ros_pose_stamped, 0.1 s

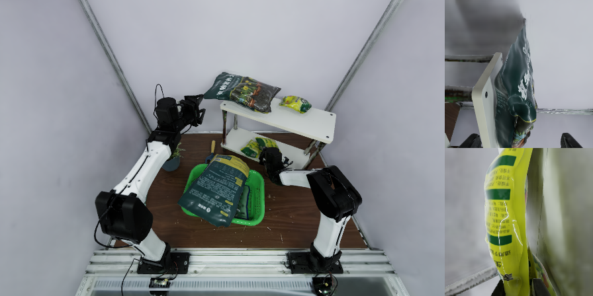R 515 -176 106, 93 -4 -35, -33 25 -91, 18. L 516 151 413, 85 -53 -3, 4 1 100, 65. Camera -49 62 792, 65 0 -76, 0 -100 -1
right_pose: {position: {x: 0.5151, y: -0.1763, z: 0.1057}, orientation: {x: -0.494, y: 0.658, z: -0.359, w: 0.440}}
right_gripper: {position: 0.0181}
left_pose: {position: {x: 0.5156, y: 0.1508, z: 0.4129}, orientation: {x: 0.621, y: 0.358, z: 0.332, w: 0.614}}
left_gripper: {position: 0.0650}

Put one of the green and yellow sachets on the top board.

right_pose: {position: {x: 0.5139, y: -0.1744, z: 0.1216}, orientation: {x: -0.492, y: 0.654, z: -0.359, w: 0.449}}
right_gripper: {position: 0.0081}
left_pose: {position: {x: 0.5154, y: 0.1507, z: 0.4128}, orientation: {x: 0.621, y: 0.358, z: 0.331, w: 0.614}}
left_gripper: {position: 0.0654}
